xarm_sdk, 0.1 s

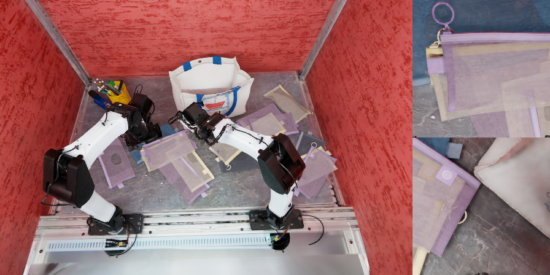R 342 -18 118, 44 17 -88, 77 -58 27, 2. L 294 184 126, 7 -7 -99, 37 -92 9, 91. Camera -115 -40 934, 47 -1 -88, -3 -100 -1
right.set_servo_cartesian([342.3, -18.2, 118.2, 162.7, -23.0, 60.1])
right.set_gripper_position(16)
left.set_servo_cartesian([294.0, 184.1, 126.3, 174.6, -2.4, 22.2])
left.set_gripper_position(814)

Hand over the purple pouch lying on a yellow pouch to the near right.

right.set_servo_cartesian([342.3, -18.6, 120.1, 162.6, -23.3, 59.9])
right.set_gripper_position(12)
left.set_servo_cartesian([293.9, 184.2, 126.2, 174.6, -2.4, 22.2])
left.set_gripper_position(822)
